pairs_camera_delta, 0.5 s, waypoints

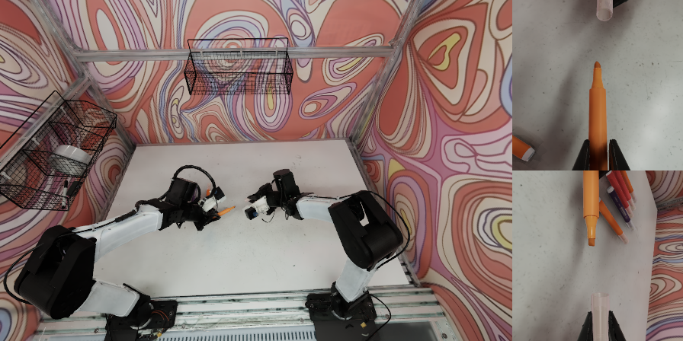R -19 108 829, -77 8 64, -31 -92 -26, 13. L -147 165 795, 55 24 80, 53 63 -56, 14. Camera 792, -1 -63 -78

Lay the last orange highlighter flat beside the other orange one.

R: rotation rx=-0.1 ry=+0.0 rz=+0.1 grip=-13 | L: position x=+15 y=-14 z=-5 rotation rx=+1.9 ry=+2.3 rz=+0.8 grip=-14
